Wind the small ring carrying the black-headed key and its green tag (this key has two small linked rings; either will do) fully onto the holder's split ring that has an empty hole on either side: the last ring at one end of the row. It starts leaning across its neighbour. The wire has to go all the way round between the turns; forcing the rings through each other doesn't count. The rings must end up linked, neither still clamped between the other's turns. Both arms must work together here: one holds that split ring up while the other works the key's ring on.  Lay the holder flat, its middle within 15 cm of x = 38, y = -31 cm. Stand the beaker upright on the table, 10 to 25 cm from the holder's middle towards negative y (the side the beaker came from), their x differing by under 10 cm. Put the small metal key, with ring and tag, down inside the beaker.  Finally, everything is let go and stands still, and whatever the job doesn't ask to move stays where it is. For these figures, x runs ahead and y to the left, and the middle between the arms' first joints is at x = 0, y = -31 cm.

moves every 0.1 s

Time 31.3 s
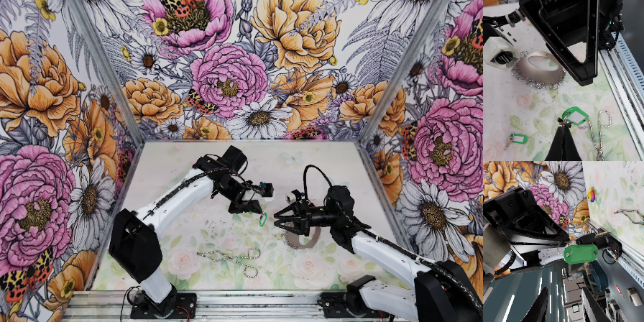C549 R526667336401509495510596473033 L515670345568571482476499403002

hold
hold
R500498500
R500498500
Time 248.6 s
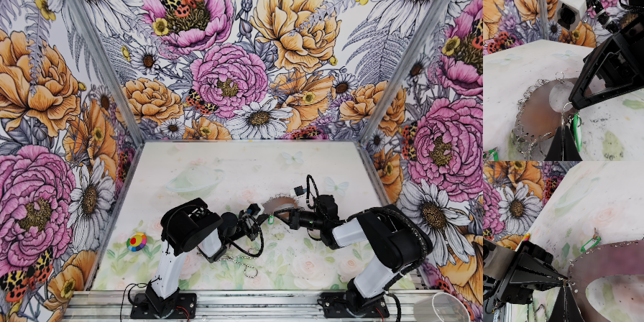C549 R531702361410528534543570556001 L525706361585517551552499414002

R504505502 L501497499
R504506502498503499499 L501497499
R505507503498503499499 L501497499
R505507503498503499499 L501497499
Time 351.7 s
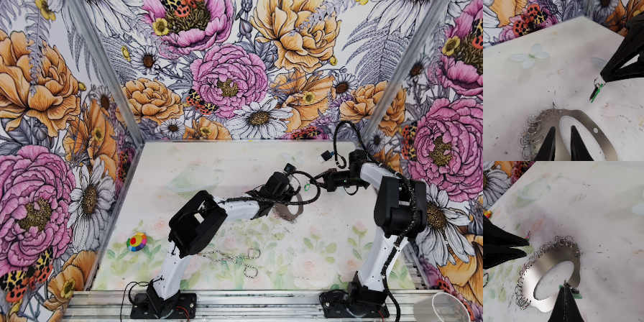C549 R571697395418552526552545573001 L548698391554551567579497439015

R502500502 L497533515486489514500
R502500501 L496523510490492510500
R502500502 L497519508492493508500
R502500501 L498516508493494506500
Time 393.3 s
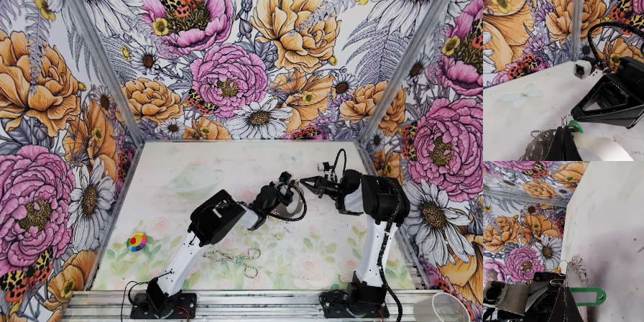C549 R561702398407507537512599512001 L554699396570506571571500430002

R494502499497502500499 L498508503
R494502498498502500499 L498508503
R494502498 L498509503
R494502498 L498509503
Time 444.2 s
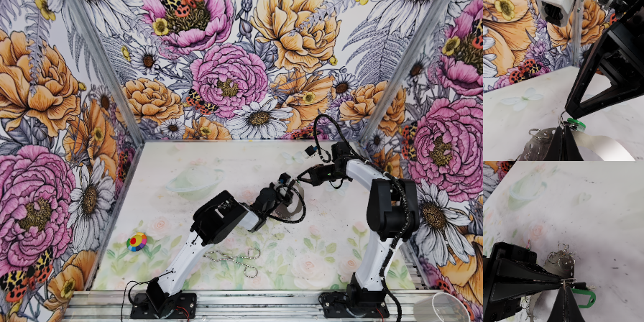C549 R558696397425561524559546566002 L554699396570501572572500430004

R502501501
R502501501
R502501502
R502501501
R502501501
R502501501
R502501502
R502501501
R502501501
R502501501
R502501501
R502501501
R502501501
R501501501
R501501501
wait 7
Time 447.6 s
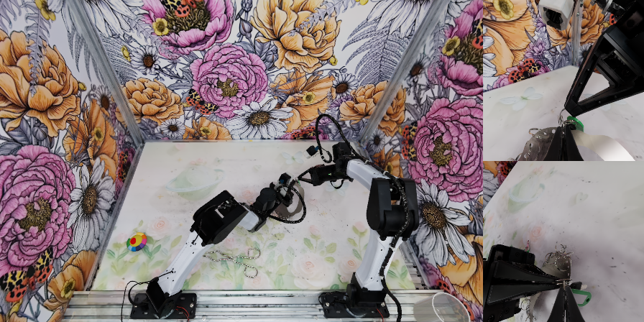C549 R559697398424560525559550563002 L554699396570502571571500430004

R500500500490503514498
R498499499490503515498
R498498498490504515498
R497497498490504515498
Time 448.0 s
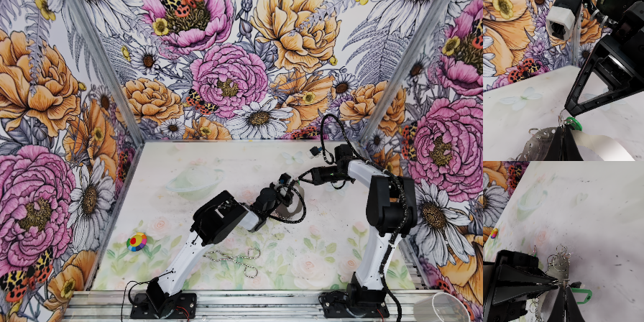C549 R560697399419553523556562555002 L554699396570502571571500430003

R498498498490503516498
R498499498490503516498
R498500498490503516498
R498499498490504516498
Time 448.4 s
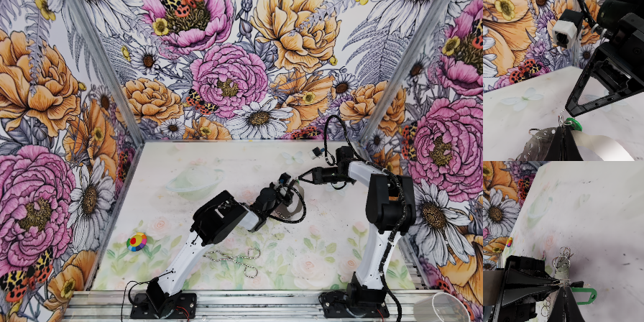C549 R560698399414546522550573546002 L554699396570501572572500430003

R498499498493503512498
R498498498496501509498
R498498498498500506498
R499498497499499506498
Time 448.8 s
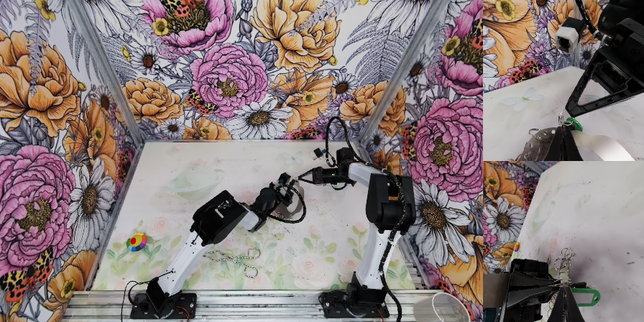C549 R560698399412542522548578541002 L554699396569501572572500430003

R499498497500499505498
R499498497500499505498
R499498497500499504498
R499499497500499504498
R499499497500499504498
R499499497500499504498
R499498497500499504498
R499498497500499504498
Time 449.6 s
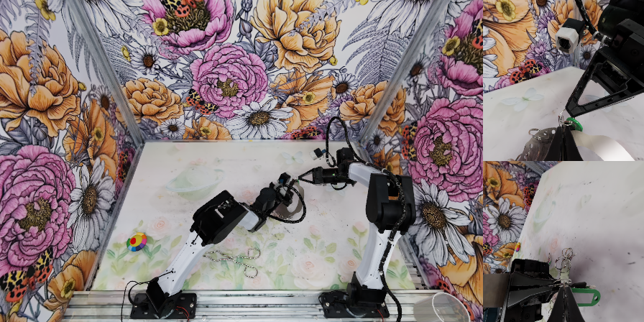C549 R560698399412542522547578541002 L554699396570501572572500430003

R499499497500499504498
R499499497500499504498
R499499497500499504498
R499499497500499504498
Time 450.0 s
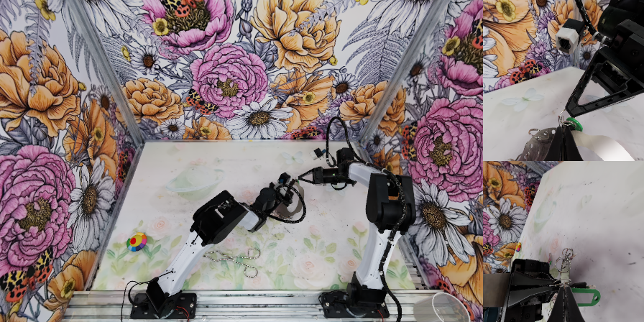C549 R560698399411541522547579541002 L554699396570501572572499430003

R499499497500499503498
R499499497500499503498
R499499497500499503498
R499499497500499503498
R499499497500499503498
R499499497
R499499498
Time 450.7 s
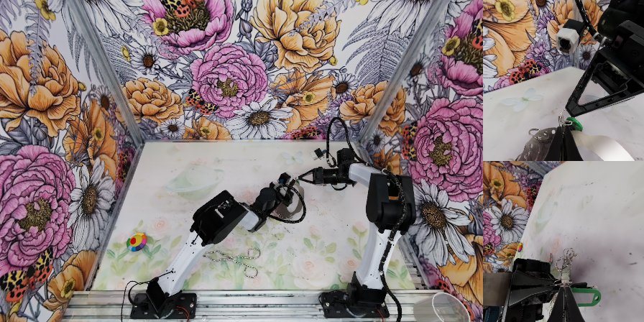C549 R560697399411539522545579541002 L554699396570501572572499430003

R498500498
R498500498
R498500498
R498500498
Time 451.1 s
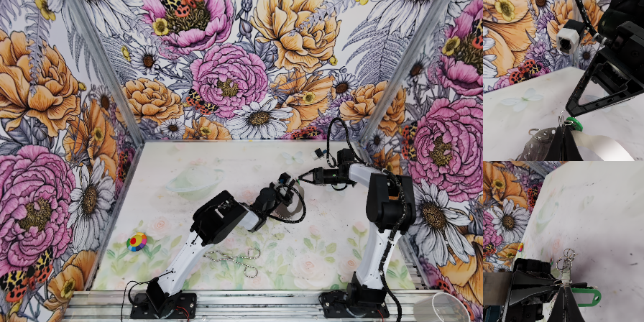C549 R560697399410539522544579541002 L554699396570501572572499430003

R498500498
R499500498497501504498
R499501499495503508498
R499501499493505511498
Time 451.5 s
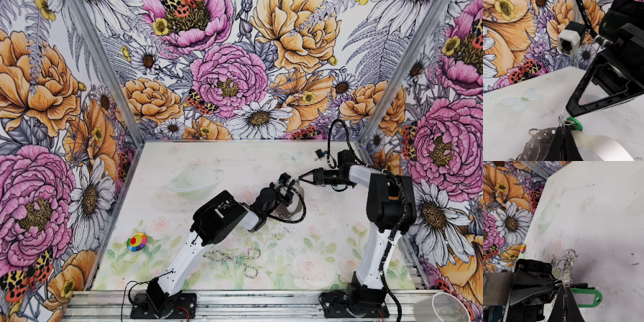C549 R560698399409535523542582540002 L554699396570502571571500430003

R499501499491506513498
R499499501491506513498
R498497502491506513498 L499497501
R498496503491506512498 L499496501
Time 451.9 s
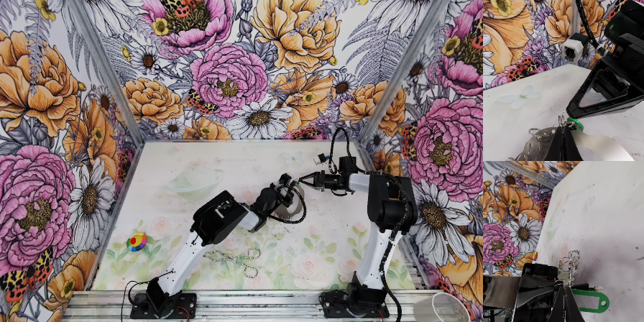C549 R560700398407525526533590530002 L555700396570503571571500429003

R498496503491507512498 L499496501
R498496503491507512498 L499496501
R499496504491507512498 L499496502
R499496504491507512498 L499496502502500498500
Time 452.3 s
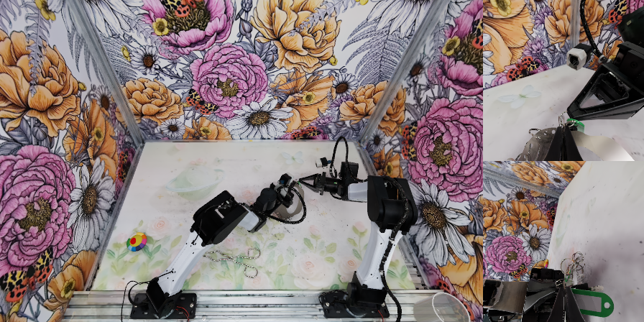C549 R560700397406516531523595520002 L555700396571503571571500429003

R499496505491507512498 L499496502502500498500
R498496505491508512498 L499496502502500498500
R498497505490508512498 L499496502502500498500
R498497505490509512498 L499496502502500497500
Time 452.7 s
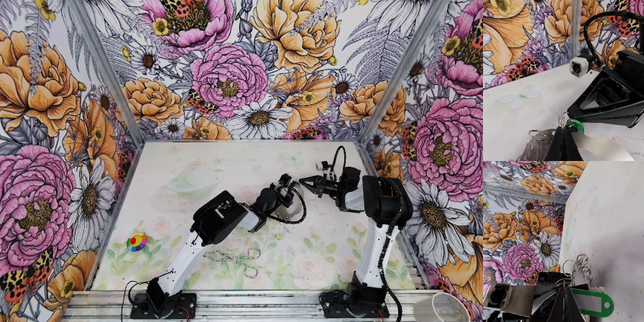C549 R560700397407508535512599511002 L555700396571503571571500429003

R499497505489510511498 L499496502502500497500
R499497505492509508498 L499496502502500498500
R498498506494507505498 L499497502502499498500
R498499506496505503498 L498498502
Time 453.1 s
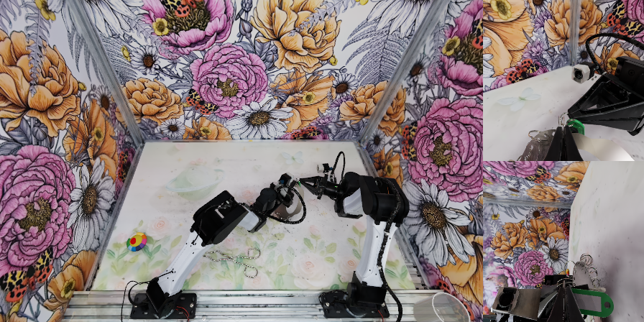C549 R560699397408503539506600505002 L555699395571501570570499429003

R498501506497504502498 L498500503
R498502505497504501498 L498502502
R498503505498504501498 L498503502
R498504505498504501498 L498503502
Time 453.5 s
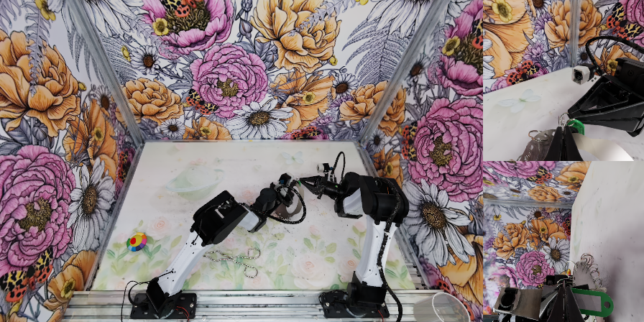C549 R560698397408503539505600504002 L555698395571500571571499429003

R498504505498504500498 L498503502
R497504505497504500498 L498503503
R498504505497504500498 L498503502
R498504505497504500498 L499503502
R498504505497504500498 L499503502
R497504505497504500498 L499503502
R497504505497504500498 L498503502
R499504505497504500498 L498503502
R499504505498504500498 L499503502
R499504505498504500498 L499503502
R499504505498504500498 L499503502
R499504505498504500498 L499503502
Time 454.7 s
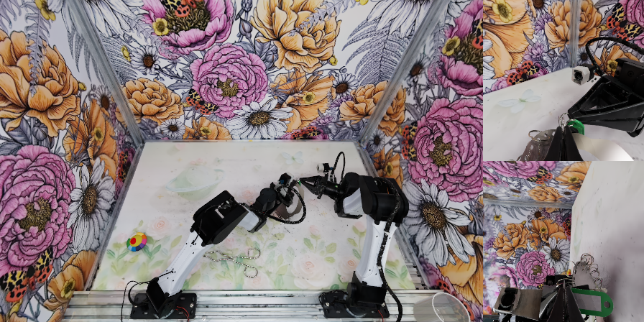C549 R560698397408503539505600504002 L555698396571500571571499429003

R499504505498504500498 L499503502
R500504505498504500498 L499503502
R501503504498503500498 L500502501
R501502503
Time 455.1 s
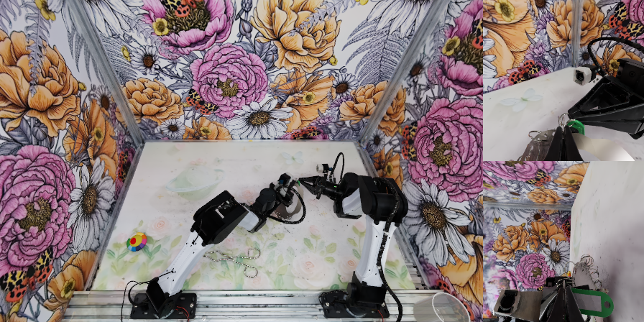C549 R560699398409503540505600503002 L554699396570500571571499430003

R501502503
R501501503
R502501503
R501501502
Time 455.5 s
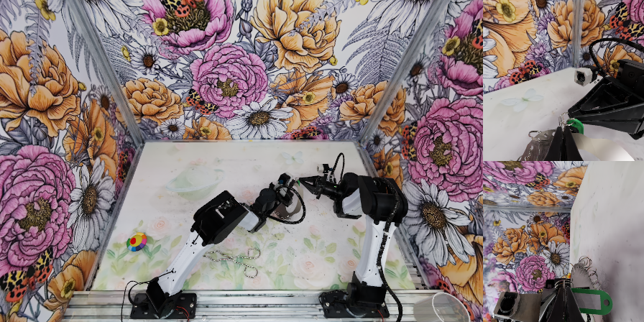C549 R560699398409504542505600502002 L554699396570500572572499430003

hold
hold
hold
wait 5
L500501500500501500514
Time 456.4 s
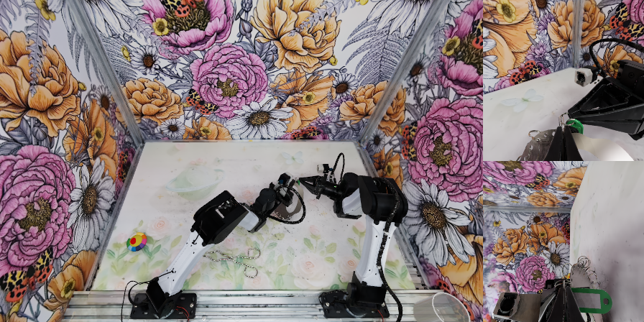C549 R560700399409504542505600501002 L554698396570499572572499430005

L500501500500501500513
L500502499500501501508
R500496500 L499509499498501502500
R500495500 L499511498497501503500
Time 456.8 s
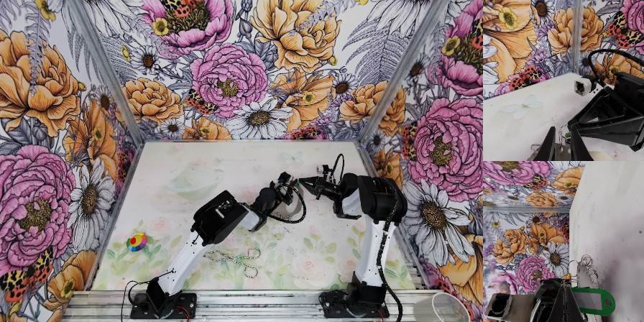C549 R560701398409504542505600500002 L555696397570496572572499430015

R500495500 L499512498497501503500
R501494501506497496498 L499512498497500503500
R501494502509495492498 L499512498497500503500
R501491502512492489498 L498512499497500503500
R500484503515490487498 L499512498497501503500
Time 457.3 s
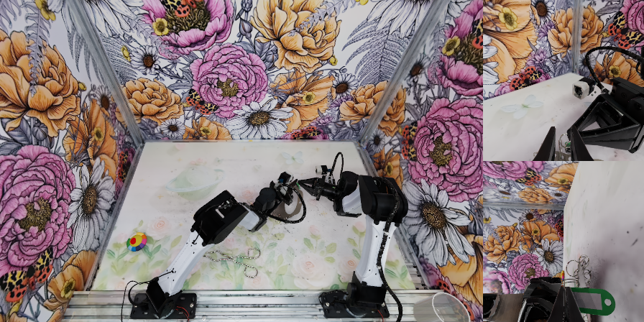C549 R560704399408509539511599503002 L555696397570496572572499430015

R501478502518489486498 L499512498497501503500
R501479500517489485498 L499512498497500503500
R501483497516490485498 L498512498495500505500
R500487494514490485498 L498512498494501507500
